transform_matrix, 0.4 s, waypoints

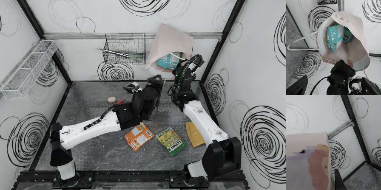R 453 -294 420, 91 -41 4, -34 -81 -47, 4. L 321 -130 408, 93 -36 -12, 11 -5 99, 88. Camera -128 -61 879, 64 0 -77, -1 -100 0
right matrix: -0.226 -0.340 0.913 0.453 -0.413 -0.815 -0.406 -0.294 0.882 -0.469 0.044 0.420; gripper: 0.004
left matrix: 0.359 0.108 0.927 0.321 0.933 -0.049 -0.355 -0.130 0.007 0.993 -0.118 0.408; gripper: 0.088

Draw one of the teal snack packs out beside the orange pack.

right matrix: -0.220 -0.336 0.916 0.455 -0.410 -0.820 -0.400 -0.293 0.885 -0.463 0.042 0.419; gripper: 0.002
left matrix: 0.353 0.106 0.930 0.325 0.936 -0.049 -0.350 -0.132 0.009 0.993 -0.116 0.407
